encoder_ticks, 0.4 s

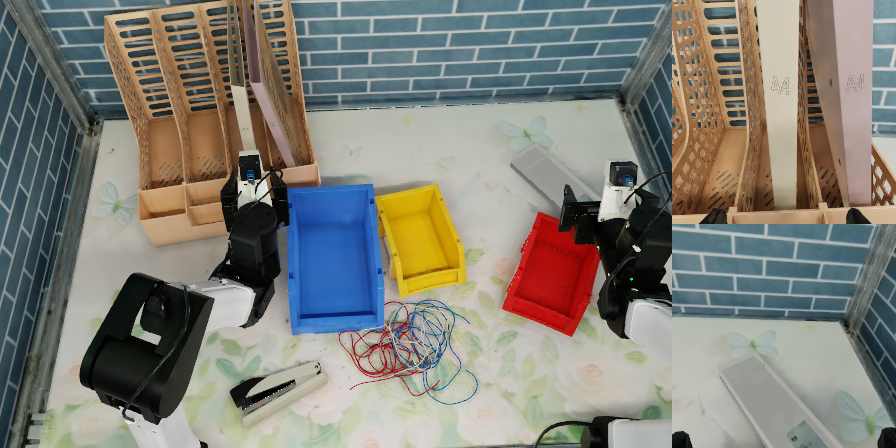R joints -9 77 28 35 -2 -8, 397 -361 172, 96 -12 -24, -9 -99 13, 88. L joints -23 101 41 53 -29 -1, 457 198 168, 99 11 -12, 10 -99 -4, 55. Camera -138 77 979, 52 -1 -85, -4 -100 -1
1945,2919,2365,2451,2029,1958,88,1788,3192,2510,2649,1719,2032,55

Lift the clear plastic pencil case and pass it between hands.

1853,3087,2812,1749,1857,1688,88,1674,2822,2649,1997,1749,1683,76
